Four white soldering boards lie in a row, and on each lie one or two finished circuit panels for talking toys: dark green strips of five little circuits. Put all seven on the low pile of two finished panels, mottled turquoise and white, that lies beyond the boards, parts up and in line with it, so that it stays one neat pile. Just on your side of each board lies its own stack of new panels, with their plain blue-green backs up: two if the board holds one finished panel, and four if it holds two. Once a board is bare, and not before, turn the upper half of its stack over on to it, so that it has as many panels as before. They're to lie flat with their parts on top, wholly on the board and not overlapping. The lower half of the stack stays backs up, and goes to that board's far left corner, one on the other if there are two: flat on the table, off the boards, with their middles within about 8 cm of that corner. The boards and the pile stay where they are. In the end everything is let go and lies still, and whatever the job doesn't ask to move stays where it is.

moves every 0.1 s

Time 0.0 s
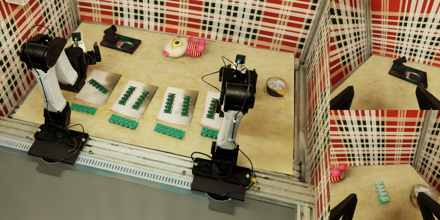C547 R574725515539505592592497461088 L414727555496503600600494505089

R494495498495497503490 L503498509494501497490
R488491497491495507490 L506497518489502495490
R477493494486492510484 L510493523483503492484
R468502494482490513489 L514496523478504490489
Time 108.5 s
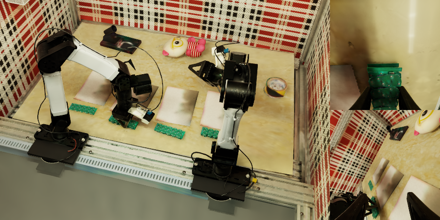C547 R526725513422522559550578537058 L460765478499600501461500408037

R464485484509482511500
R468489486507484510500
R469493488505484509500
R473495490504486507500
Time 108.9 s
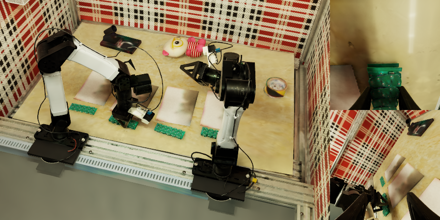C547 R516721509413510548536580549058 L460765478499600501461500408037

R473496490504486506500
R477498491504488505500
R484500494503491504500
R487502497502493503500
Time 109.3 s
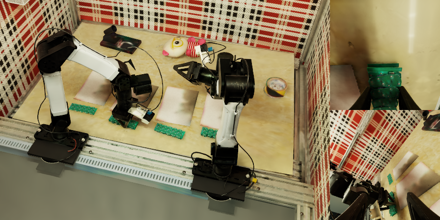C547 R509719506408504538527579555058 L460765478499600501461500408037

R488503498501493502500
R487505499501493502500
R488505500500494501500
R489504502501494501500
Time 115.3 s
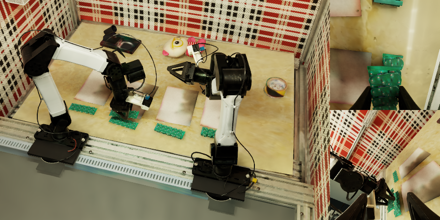C547 R503719505404501528518579559058 L461754480515599497477500403036

L506482504489481482490
L509482506489481481504
L512480507489482480500
L514479508489482479490
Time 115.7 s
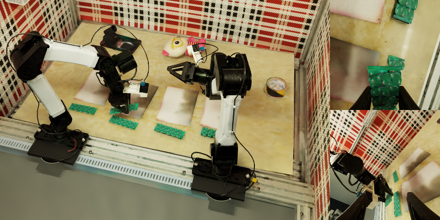C547 R503719505404501528518579559058 L462750483531595491497492400036

L515479509489483478490
L516479510488484477490
L518478511488484476490
L520477512488485475490
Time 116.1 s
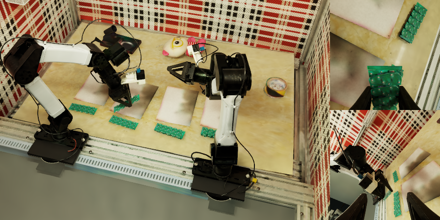C547 R503719505404501528518579559058 L465745487549586488513479403036

L521475513488486475504
L522473514488487474500
L522472515488488473490
L522471516488490472490
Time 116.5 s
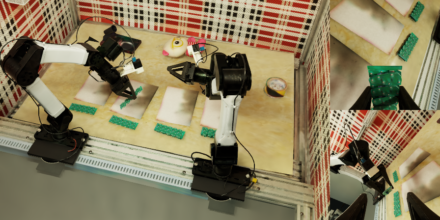C547 R503719505404501528518579559058 L469740492567573487523463410036

L523469517488491472490
L524467519488492471504
L525468519488493471500
L525468521487495471490
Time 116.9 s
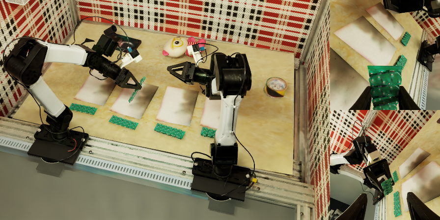C547 R503719505404501528518579559058 L475734498583555486523445420036

L525465522488497471490
L527461525488499470490
L527459526489501469504
L530456527490504469500
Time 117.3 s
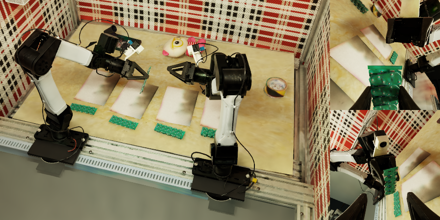C547 R503719505404501528518579559058 L483729506593532484513427433036

L532451529492507469490
L527453521497508474490
L520453514503507479490
L511459504506505483490
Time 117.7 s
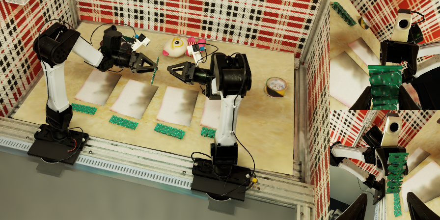C547 R503719505404501528518579559058 L492723513597512478497419442036

L509468501506505487490
L508478501505504490504
L508481502505503491500
L508482500505503492490
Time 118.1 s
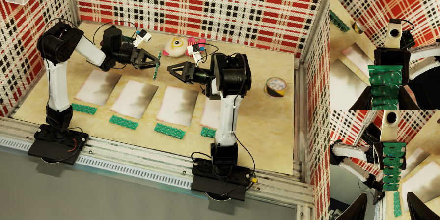C547 R503719505404501528518579559058 L494719514597506476490419443036

L506483499506502493490
L503485498506502494490
L501486498506501494490
L501488498506501495490
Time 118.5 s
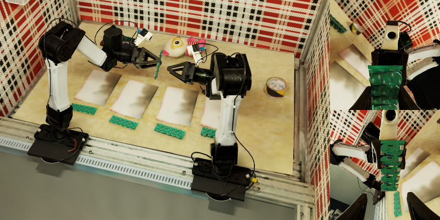C547 R503719505404501528518579559058 L495718514597504475488419443036

L501489499506501495504
L501490499506501496500
L501491499505501496490
L501493499504501497490
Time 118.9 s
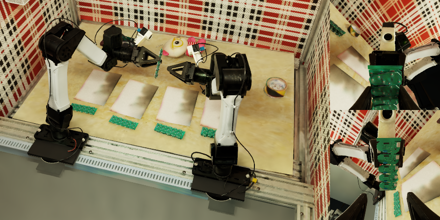C547 R503719505404501528518579559058 L495716514597502474486421440036

L500495499503500498490
L500498500
L500499500500500500504
L500500500500500500490
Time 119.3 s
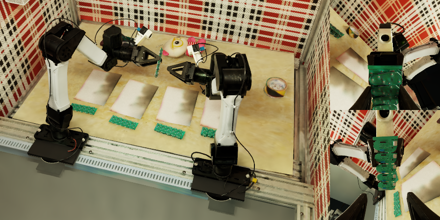C547 R503719505404501528518579559058 L495715514596501474484422439036

L500500500500500500493
R490501502 L500500500500500500493
R483501504 L500500500500500500493
R478501506501500499500
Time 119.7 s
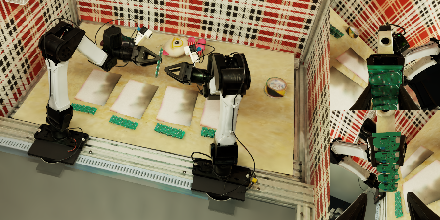C547 R499720505403501525516579559058 L495715514596501474484422439036

R486500508
R490500509501503499500
R492501508501504499500
R491501507
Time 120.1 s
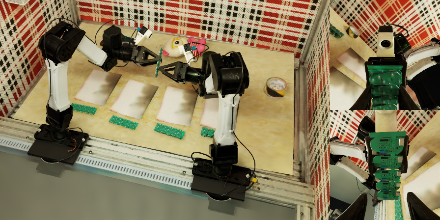C547 R495720506403502526517578560058 L495715514596501474484422439036

R491501507
R492500507
R493500507
R493499507
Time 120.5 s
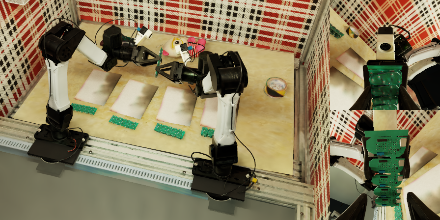C547 R492720507403502526518578560058 L495715514596501474484422439036

R494499506
R497499505
R499499504
R501499504
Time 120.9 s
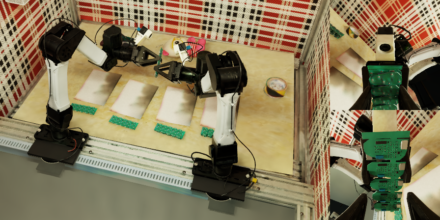C547 R491720508404502527518578560058 L495715514596501474484422439036

R501499503
R500499503
R501499503
R500499502
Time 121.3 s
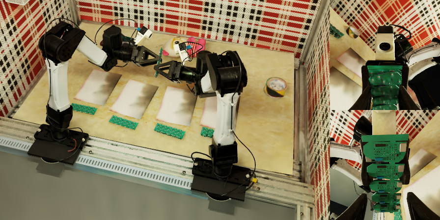C547 R491720508404502528519578560058 L495715514596501474484422439036

hold
hold
hold
hold
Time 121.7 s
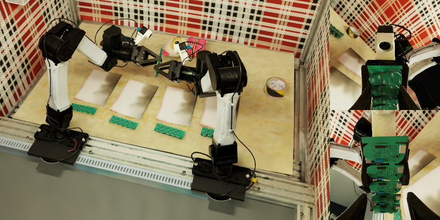C547 R491720508404502528519578560058 L495715514596501474484422439036

R500500500499499500490
R500500500499499500490
R500500500500499500489
R500500499500499500494
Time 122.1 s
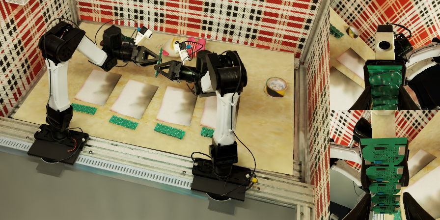C547 R491720509404502528519578560044 L495715514596501474484422439036

R500500499500500500492
R500500499500500500495
R500500499500500500493
R500500499500500500495
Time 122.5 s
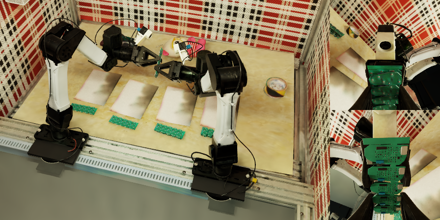C547 R491720509404502527519578560037 L495715514596501474484422439036

R501501499499500500492
R501501499499500500492
R501501499499500500492
R501501499
R500501499
R500501499
R501501499
R500501500
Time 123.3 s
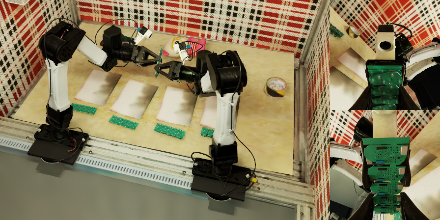C547 R491720509404502527519578560036 L495715514596501474484422439036

R500501499 L500499500500500500523
R500501499 L500499500500500500523
L500499500500500500515
hold
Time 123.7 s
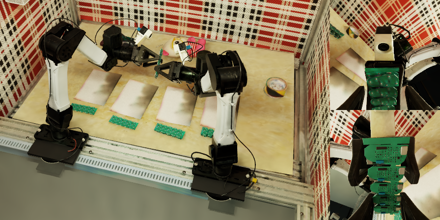C547 R491721508404503527519579559036 L495715514596501474484422439058

R500498500 L499500500
R500498500 L498500500
R508501497501502498490 L491500502
R515503493500504495490 L484500504
R505511490499506487490 L475501504501497501500
R495516492499507481490 L466501506503494502500
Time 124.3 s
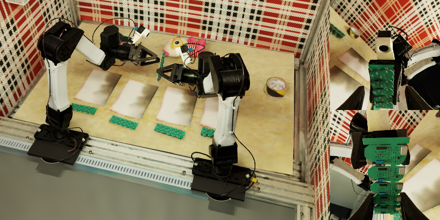C547 R493722506405509531526579556036 L491715516597501475485423438058

R485522494499507476490 L461503502507488505500
R480530495497505473490 L459506500510485508500
R481530499497503471490 L459512497512483512500
R484525502499502470490 L460518498512481515500
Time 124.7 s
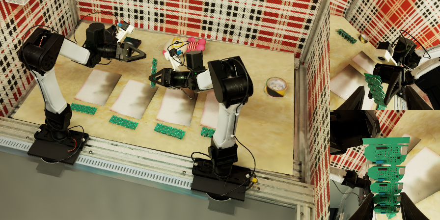C547 R485730503411533532546572552036 L479710516599507489497432426058

R487521501500500470490 L461526497511481519500
R488520500501498470490 L460532495509482521500
R489521499501495470490 L460535494508484524500
R490523498500494470490 L460538492507486526500
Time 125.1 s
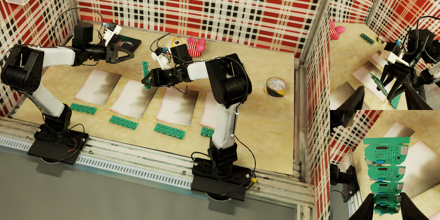C547 R479733504422555530561557555036 L468711515597521509519447418058

R491527497499492470490 L461538490507489529500
R493527496498491471490 L461536488507490530500
R493525496499489472490 L461532488507493531500
R494522496499488472490 L460528487507495531500
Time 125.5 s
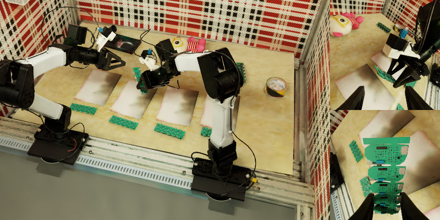C547 R475740503437574523569540561036 L457716512588542522538464415058

R494521495499487473490 L460527486506498531500
R495520495499486473490 L460527484505499532500
R497521494499485474490 L461527483504502532500
R498521494498484474490 L461525482503504532500
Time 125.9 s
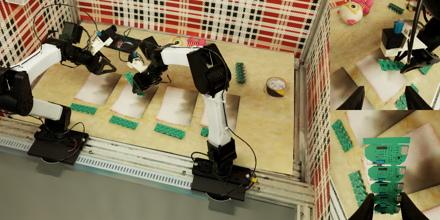C547 R471745503454587516567523570036 L447720510574562528546484413058

R499521493498483474490 L461524482501506532500
R499520493497482474490 L461523481501507532500
R502520492497481475490 L462522480499509532500
R504520492496481475490 L462522480498510531500
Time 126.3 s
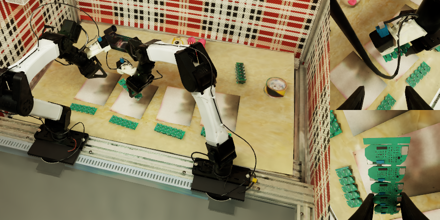C547 R468750504472595509558509581036 L438723507556578528542502409058

R507515491496486481490 L471518483496508523500
R508514491496487483490 L473517483496508521500
R508512491496487484490 L475515484495509520500
R505511494496487485490 L476513485495509519500
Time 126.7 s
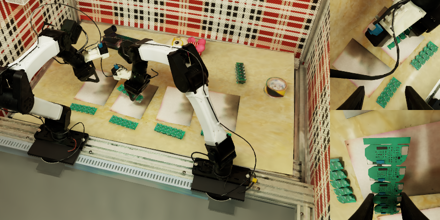C547 R468754503485599505549503587036 L431726504543587524534509406058

R504510494496490488490 L481511487495507515500
R506510491496491489490 L483510486495506513500
R507508492496492490490 L484509487495505512500
R505506494497492491490 L485508488495505511500
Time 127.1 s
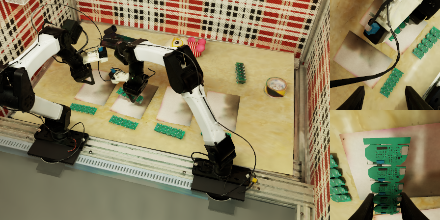C547 R468756503492600504543500590036 L427727503534591521527512405058

R503507494497492492490 L485509488494506511500
R503508493496493491490 L485509487494506511500
R503508493496493492490 L486508487494506511500
R503506493496495493490 L488506488495504508500
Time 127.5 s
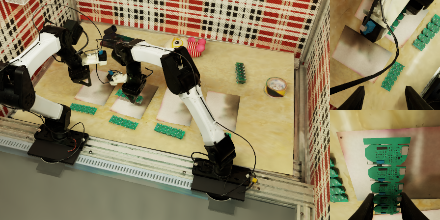C547 R468757503497600503538499592036 L425729502528594519522513403058

R504505493497496495490 L491505489495503506500
R504503493497497496490 L493505490495501504500
R503503494497497496490 L494504491495501504500
R503503494497498497490 L494504491495500503500
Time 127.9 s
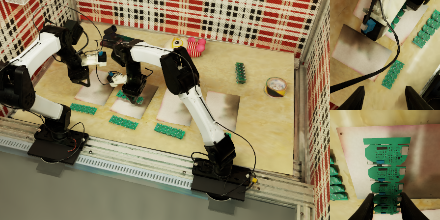C547 R469757503499600502537499593036 L424729502527595518520513403058

R502503495498498497490 L495504491495500503500
R501503496 L496504492496500503500
R501502497 L497503494497500502500
L498502497
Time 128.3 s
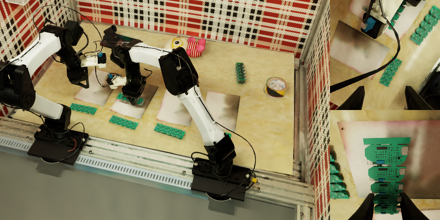C547 R469758501501600500535500594036 L423729500524596515519511402058

hold
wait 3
R499506502500501501490
R498513503500502501490
R498518503
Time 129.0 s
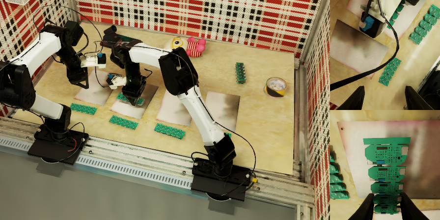C547 R469759501501600500535500594036 L423730500524596515519510402058

R499523503
R500521501
R501517501
R501511502
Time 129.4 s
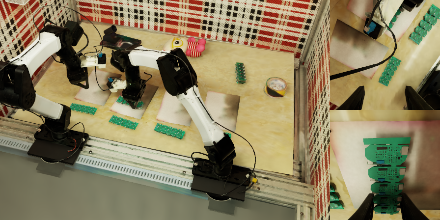C547 R468763502501600500535500594036 L423730500524596515519510402058

R500507502
R501506502500503500523
R501506501500503500523
R501506501500503500515
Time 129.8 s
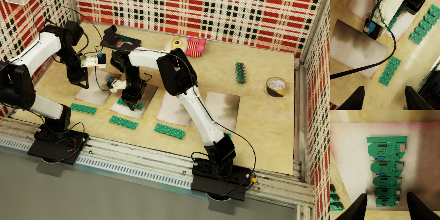C547 R468763502501600500536500593058 L423730500524596515519510402058

R501506501
R502505500
R502503499
R502492499
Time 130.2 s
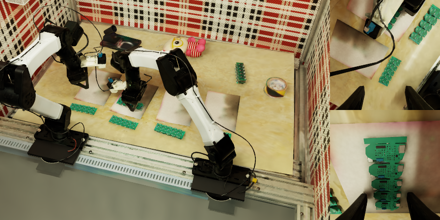C547 R468765502501600500537499593058 L423730500524596515519510402058

R501481500
R509472496500499500500 L507496495499504502500
R516465493 L513492491499508504500
R528466486 L522499487499511506500
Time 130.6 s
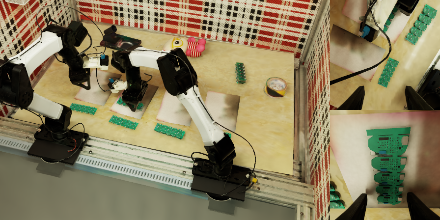C547 R471763500503600498537501593058 L426729498523596512511510401058

R537465482502498501500 L524507486499510507500
R540466483503497503500 L525516485498508508500
R524472493504497504500 L515514492499503506500
R521478494505497504500 L515518494500502506500
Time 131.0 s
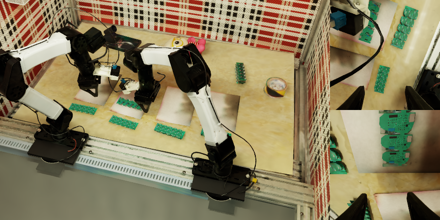C547 R483757493504600497538502593058 L434732492518598506496507400058

R524483491504496504500 L518519494501504506500
R535484483503496503500 L526524489501508507500
R525480492504497504500 L519518494501505504500
R522479495506497505500 L519518496501504504500
